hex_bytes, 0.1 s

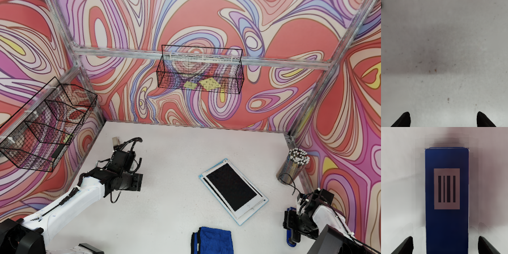R 427 826 252, 4 99 14, 93 1 -36, 65. L -232 744 403, 4 89 46, 100 0 -9, 63. Camera 856, 1 71 70, 100 -2 0

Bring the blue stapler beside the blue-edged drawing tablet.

7FB8038168027F67FE4AF8008008008008008004F8
